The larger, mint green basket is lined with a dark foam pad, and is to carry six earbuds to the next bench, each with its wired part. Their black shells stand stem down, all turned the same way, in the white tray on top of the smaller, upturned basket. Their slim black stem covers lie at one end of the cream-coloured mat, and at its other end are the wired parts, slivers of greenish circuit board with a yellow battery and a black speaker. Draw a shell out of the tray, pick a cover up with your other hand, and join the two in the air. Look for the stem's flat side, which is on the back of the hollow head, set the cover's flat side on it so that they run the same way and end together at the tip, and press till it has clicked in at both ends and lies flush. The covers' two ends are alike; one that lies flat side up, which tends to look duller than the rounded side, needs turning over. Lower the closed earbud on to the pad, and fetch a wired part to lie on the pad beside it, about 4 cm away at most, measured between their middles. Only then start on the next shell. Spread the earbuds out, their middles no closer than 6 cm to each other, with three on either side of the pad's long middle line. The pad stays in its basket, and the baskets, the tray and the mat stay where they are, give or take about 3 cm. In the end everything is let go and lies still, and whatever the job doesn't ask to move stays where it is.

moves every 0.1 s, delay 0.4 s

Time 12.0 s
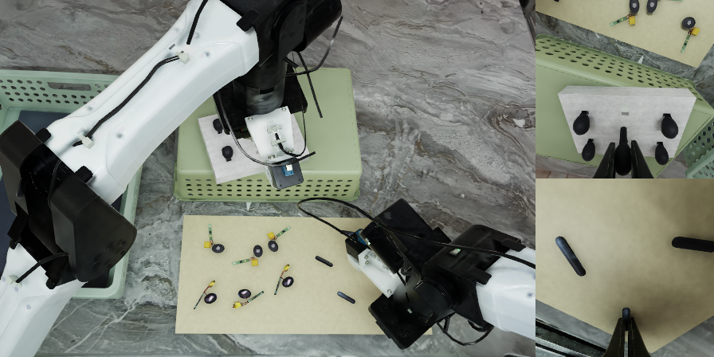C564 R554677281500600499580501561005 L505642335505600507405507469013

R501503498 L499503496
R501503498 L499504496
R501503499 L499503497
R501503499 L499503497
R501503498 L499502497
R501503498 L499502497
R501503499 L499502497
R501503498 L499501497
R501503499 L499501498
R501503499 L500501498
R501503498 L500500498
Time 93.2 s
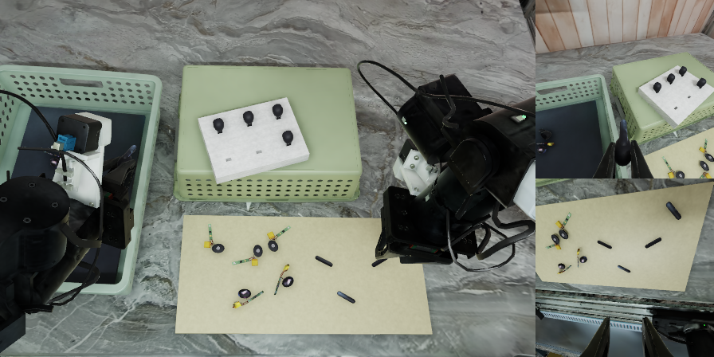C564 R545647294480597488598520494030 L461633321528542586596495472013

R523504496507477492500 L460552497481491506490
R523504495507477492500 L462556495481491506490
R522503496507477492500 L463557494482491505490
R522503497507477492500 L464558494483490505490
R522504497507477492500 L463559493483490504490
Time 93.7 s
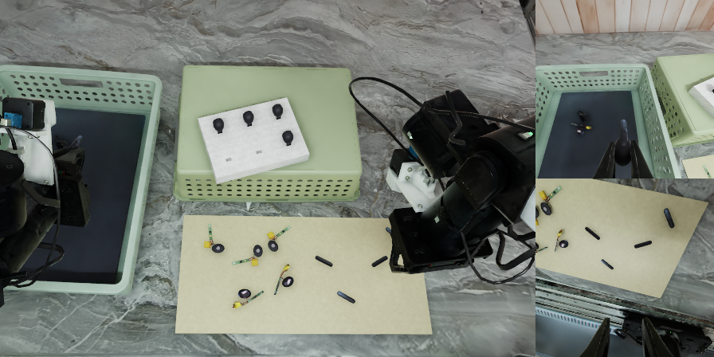C564 R550649292487599490597515520030 L446638326512549586599494489013

R521504498507480493500 L468558492483491504490
R518503500506483493500 L472554489485492503490
R515502502506487494500 L479549487486493503490
R513501503505489494500 L482545485487494503490
R512501503505492495500 L484542484487495502490
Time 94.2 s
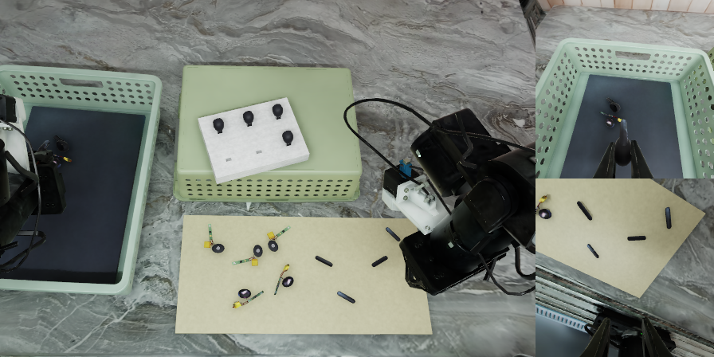C564 R556651288494600493587509548030 L430651331496559580600496508013

R511500504504494496500 L485539482487495502490
R510500504504496496500 L488539480487496502490
R509500505503498496500 L492539478487497502490
R509500504503499496500 L492540477487496502490
R509500504503500496500 L492540475487496502490
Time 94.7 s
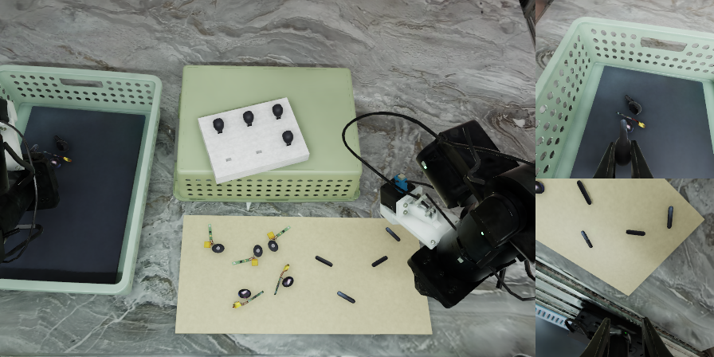C564 R558652287497600496581505559030 L425658334491562578599497514013

R507500504503500497500 L492540475487496502490
R505500503 L492537475487496502490
R503500502 L492535475487496502490
L492532475487497502490
L492532474487497502490
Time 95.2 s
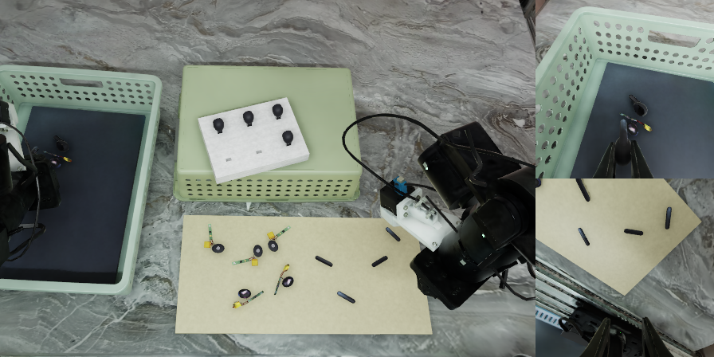C564 R559652288498600497579503562030 L424661335490563577599497515013

L492532474487497502490
L493533473486498502490
L494529476487498502490
L495519483490498502514
L496512489494499501513
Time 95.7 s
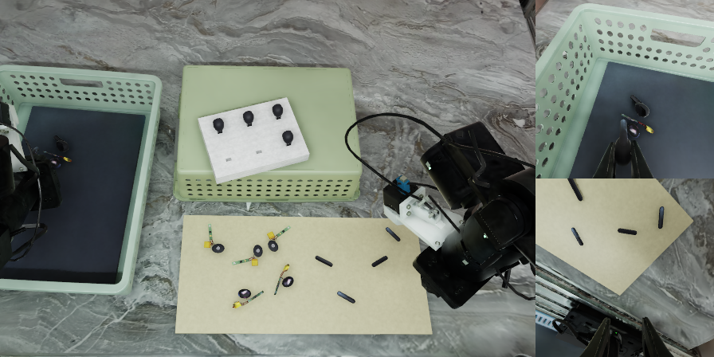C564 R560652288500600499579500562030 L424663335489563577599496517013

L497507493496499501511
L499505495
L500502498
hold
hold
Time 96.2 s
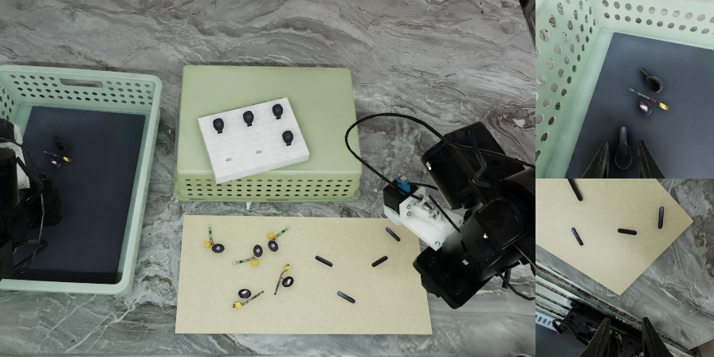C564 R561652288500600499579500562030 L423669330487569571598500518026

hold
hold
hold
L501482501
L502464500
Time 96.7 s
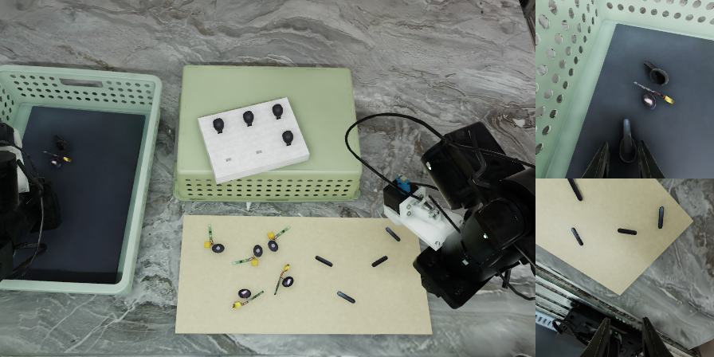C564 R561652288500600499579500562030 L422670329486571569598501519026

L514449495498505501500
L526440492495509502500
L536458482489514503500
L536479472484514505500
L533493467481514506500
L532493468482514507500
L532486472485514506500
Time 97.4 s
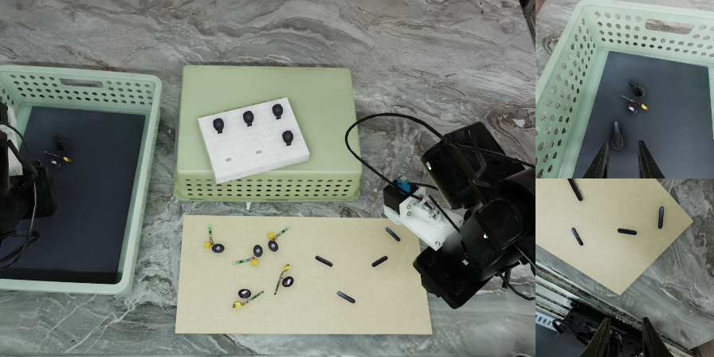C564 R561652288500600499579500562030 L429652329492570571599501511026

L533484474487514506500
L533488474487513506500
L532490473486513506500
L532492474486513506500
L532492474487513506500
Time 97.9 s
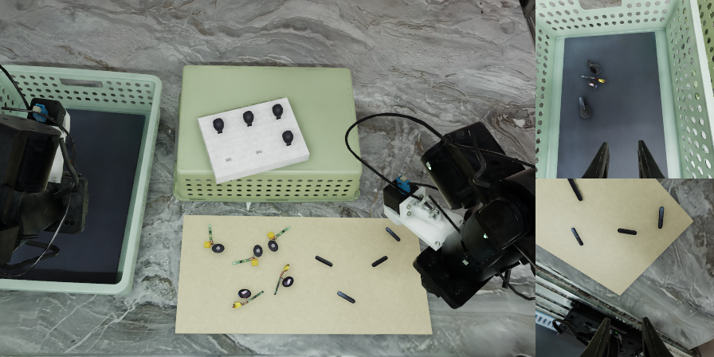C564 R561652288500600499579500562030 L445648318500582557599508488026

L534496474487513505500
L535499472487513505500
L534500473488512504500
L535504473488512503500
L535507474487512503500
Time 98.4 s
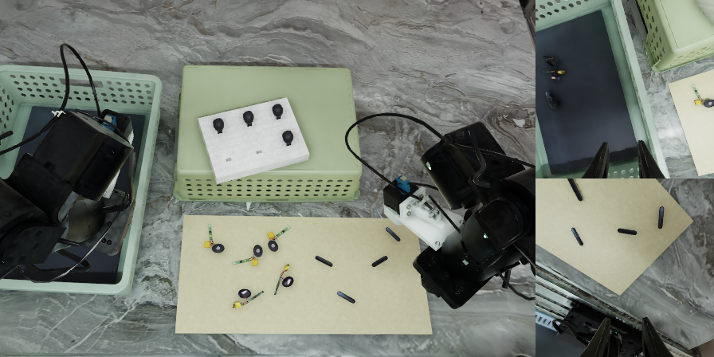C564 R561652288500600499579500562030 L460647310504590543593512466026

L535510475487511503500
L535513475487512503500
L534516475488512502500
L533517476488512502500
L533518476487513502500
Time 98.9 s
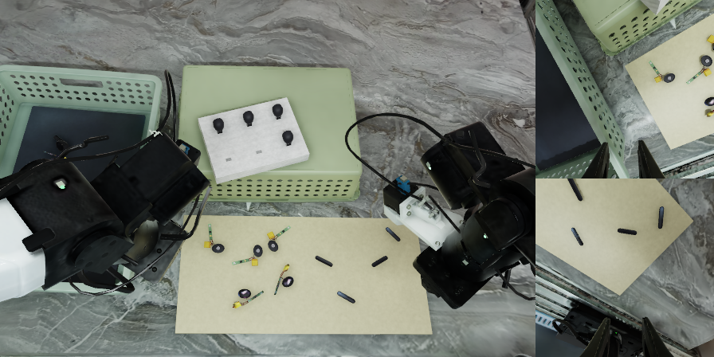C564 R561652288500600499579500562030 L475651301503596529585513449026

L536518478487514501500
L535518479488514501500
L526511484491511500500
L522508485492510500500
L520506486493509499500
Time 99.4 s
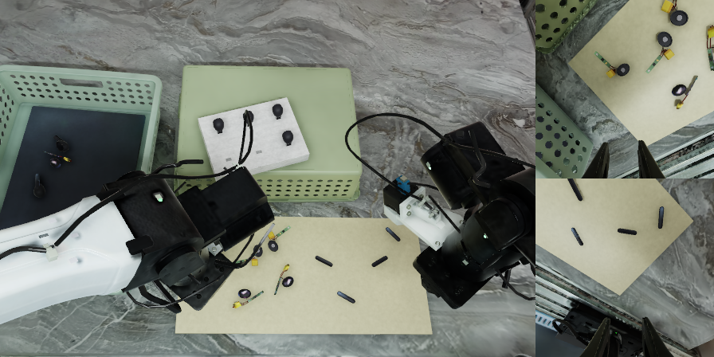C564 R561652288500600499579500562030 L486659294501599516577510437026

L520507486492509500500
L518508486492508500500
L513503489494506500500
L509503491495506500500
L507503492496505500500
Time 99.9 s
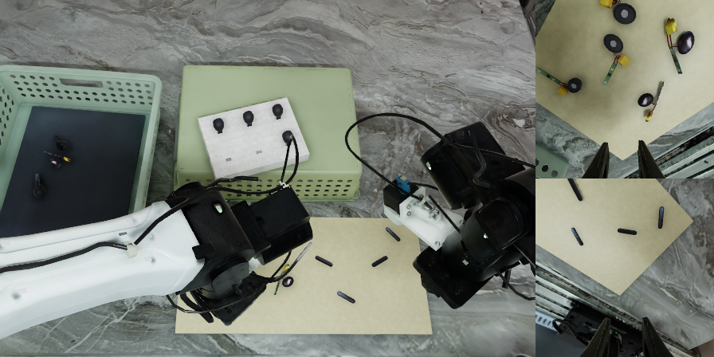C564 R561652288500600499579500562030 L495667289500600507568505427026

L506505493496505500500
L506506493496505500500
L506506493495505500500
L505506492495505500500
L504504492495504500500
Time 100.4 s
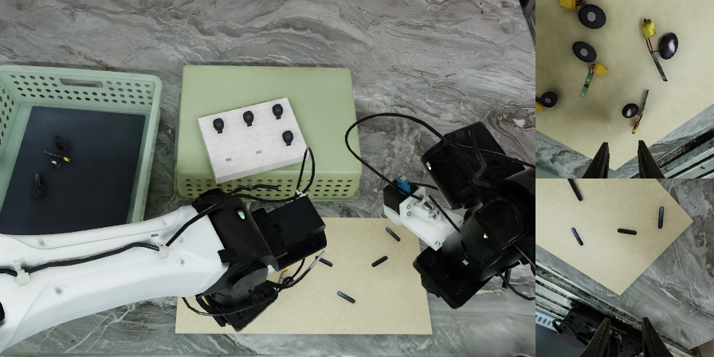C564 R561652288500600499579500562030 L497670288499600504566504425026

L504501493496504499500
L503500493496503500500
L502499493497503500500
L501499492496503501500
L501499493497503500500
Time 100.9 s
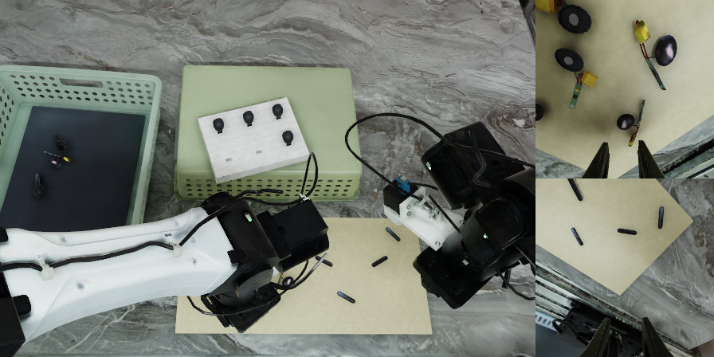C564 R561652288500600499579500562030 L499672288499600503564503423026

L501499493497502501500
L501499496
L500499497
L499499499
L498499499
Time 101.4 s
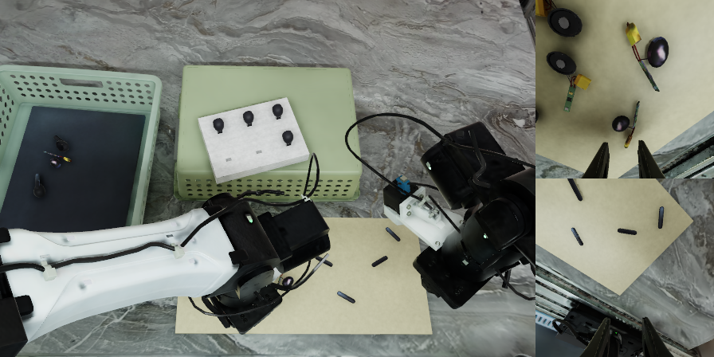C564 R561652288500600499579500562030 L499673287500600502563501422026

hold
hold
hold
hold
hold
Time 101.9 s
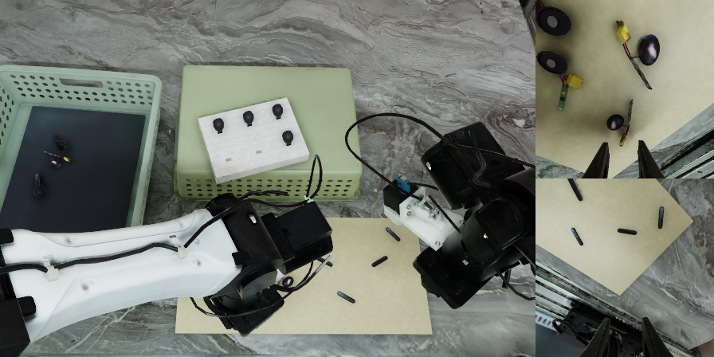C564 R561652288500600499579500562030 L500672286500600500562500421026

L501503501
L502506502
L502509502
L502510502
L502507502
L501505502
L500504501
L499504501
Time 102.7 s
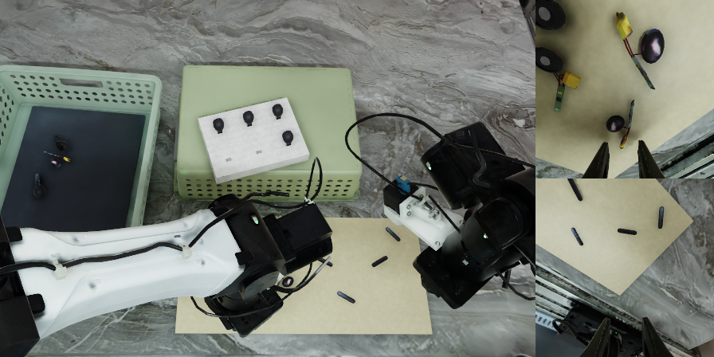C564 R561652288500600499579500562030 L499674286498600499562501421026

L499504501500500499474
L499504501500500499474
L498504500500500500491
L497504499
L496504499
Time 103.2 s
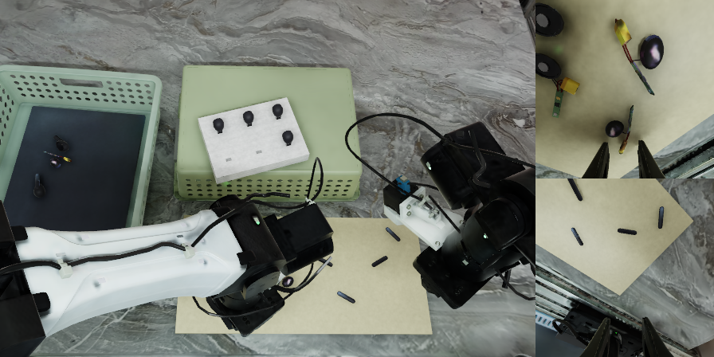C564 R561652288500600499579500562030 L500674286499600500562501421017

L496504499
L492487502500496501496
L487470504500493501496
L475456512500489500496
L465443520500486499496
L460437527501484498496
L457439526501484499496
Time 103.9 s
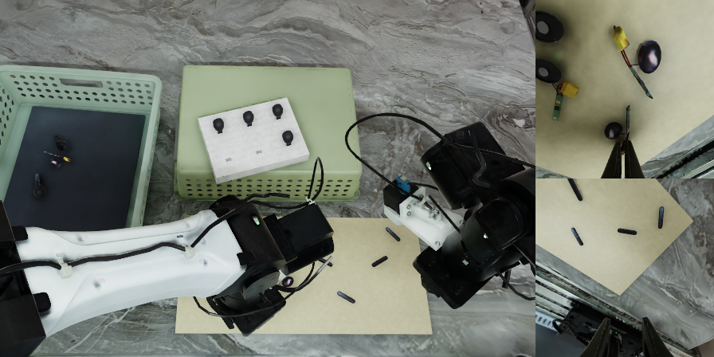C564 R561652288500600499579500562030 L500674286499600500562500421004

L454444522500486500496
L451448520499487501496
L453457519499489501496
L456464517499491501496
L460471515499493501496
